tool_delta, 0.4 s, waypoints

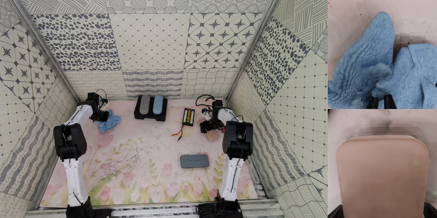R 299 877 548, -8 98 18, 93 0 37, 91. L -386 851 606, 4 94 34, 99 1 -16, 9. Camera 898, 1 77 63, 100 -1 0

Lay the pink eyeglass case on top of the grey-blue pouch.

R501500500500500500499 L497507486499498500491
